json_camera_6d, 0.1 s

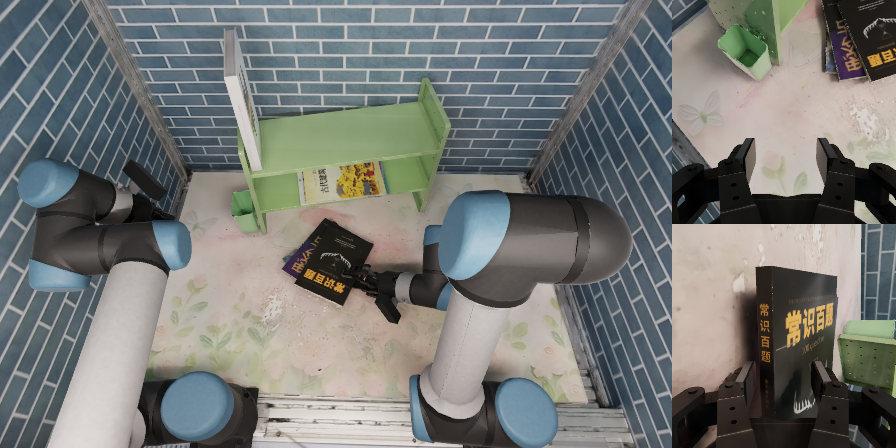R 44 150 1050, -77 -4 64, -46 -66 -59, 43. L -350 4 837, 28 23 93, 72 59 -36, 47. Camera 1000, -2 -55 -83
{"right": {"position": [0.044, 0.150, 1.050], "rotation": [-0.442, 0.748, -0.495, -0.458, -0.663, -0.593], "gripper": 0.043}, "left": {"position": [-0.350, 0.004, 0.837], "rotation": [0.630, -0.777, 0.005, 0.725, 0.586, -0.363], "gripper": 0.047}}

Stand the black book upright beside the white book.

{"right": {"position": [0.040, 0.140, 1.042], "rotation": [-0.442, 0.748, -0.494, -0.439, -0.661, -0.608], "gripper": 0.028}, "left": {"position": [-0.350, 0.004, 0.837], "rotation": [0.630, -0.777, 0.005, 0.725, 0.585, -0.363], "gripper": 0.047}}
